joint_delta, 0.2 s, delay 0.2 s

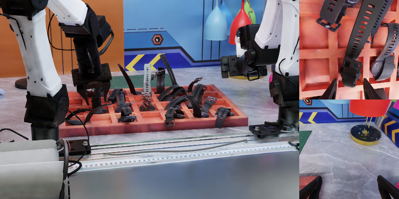R joints 4 89 19 46 11 3, 374 -317 82, 91 -15 -40, -14 -99 4, 96. L joints -34 74 39 -34 -2 -32, 227 163 62, 32 -16 -93, -5 -99 15, 46. Camera -1071 299 471, 93 -21 -30, -22 -98 0

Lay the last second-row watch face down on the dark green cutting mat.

L506520487528501505500
